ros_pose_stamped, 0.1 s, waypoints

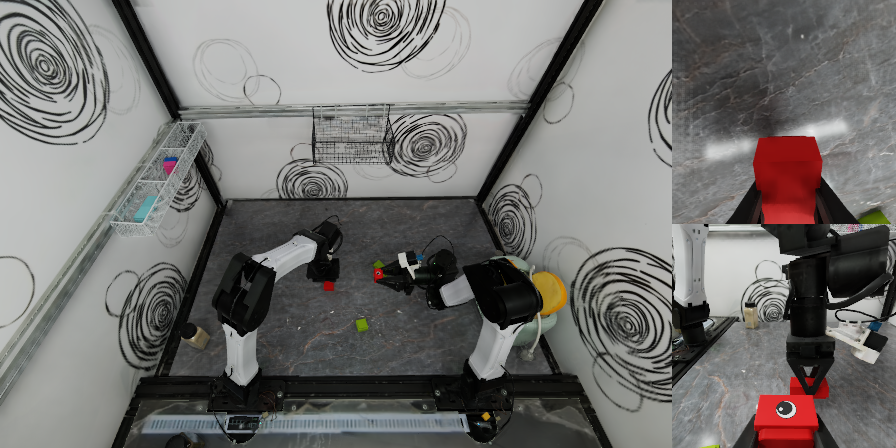R 286 -74 147, 0 100 0, 100 0 0, 31. L 326 83 50, 5 -19 -98, -8 -98 18, 31. Camera -125 55 885, 64 0 -77, -1 -100 -1
right_pose: {position: {x: 0.2856, y: -0.0738, z: 0.1467}, orientation: {x: -0.500, y: -0.499, z: -0.500, w: 0.501}}
right_gripper: {position: 0.0310}
left_pose: {position: {x: 0.3261, y: 0.0835, z: 0.0500}, orientation: {x: 0.994, y: -0.038, z: 0.029, w: 0.094}}
left_gripper: {position: 0.0306}

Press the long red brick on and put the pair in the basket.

right_pose: {position: {x: 0.2856, y: -0.0738, z: 0.1468}, orientation: {x: -0.499, y: -0.499, z: -0.500, w: 0.501}}
right_gripper: {position: 0.0000}
left_pose: {position: {x: 0.3344, y: 0.0708, z: 0.0739}, orientation: {x: 0.976, y: -0.075, z: 0.086, w: 0.187}}
left_gripper: {position: 0.0000}
